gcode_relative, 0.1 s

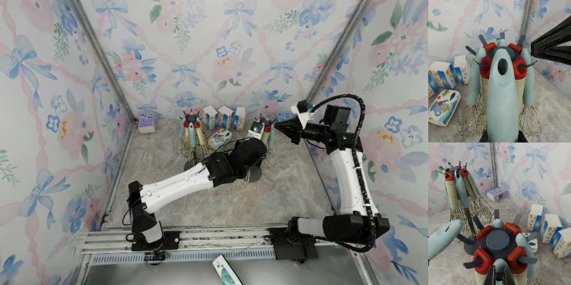R 325 -202 408, 51 82 -26, 84 -54 -7, 6. L 262 -105 381, 79 -50 -36, -51 -86 7, 24. Camera -130 79 913, 60 -5 -80, -4 -100 3

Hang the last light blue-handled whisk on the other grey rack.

T1 G91 G1 X0.0 Y0.0 Z0.0 A0.0 B0.0 C0.0 S0.0
T2 G91 G1 X0.0 Y0.0 Z0.0 A0.1 B0.0 C0.1 S0.0
